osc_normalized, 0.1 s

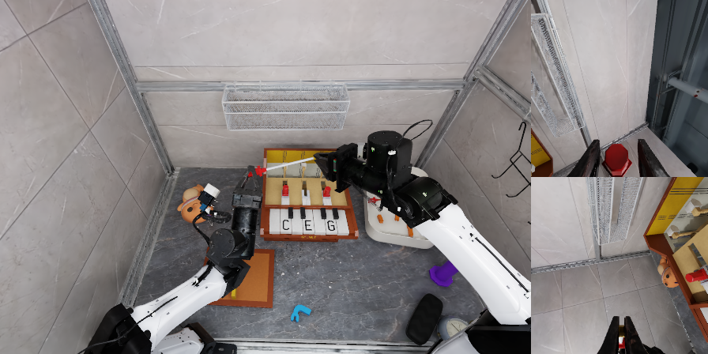R 375 7 436, 70 66 -29, -25 -16 -96, 7. L 325 173 422, 87 -4 50, -50 -9 86, 35. Camera -102 92 877, 67 7 -73, 8 -100 -2

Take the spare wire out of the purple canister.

[0.000, 0.000, 0.000, 0.000, 0.004, 0.002, 1.00, 0.000, 0.000, 0.000, 0.000, 0.000, 0.000, 1.00]
